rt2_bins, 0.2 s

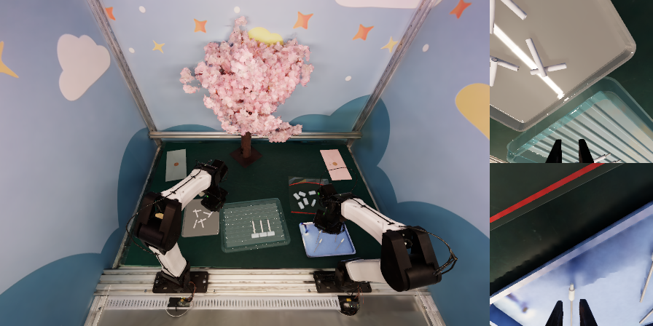R 194 -270 34, -1 -1 -100, -49 -87 1, 17. L 272 180 78, -7 -10 -99, 80 -61 0, 16. Camera -128 66 883, 63 0 -77, 0 -100 0

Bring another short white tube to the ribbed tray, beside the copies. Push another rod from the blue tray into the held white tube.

0 128 128 128 128 128 128 210 133 159 119 127 135 157 210
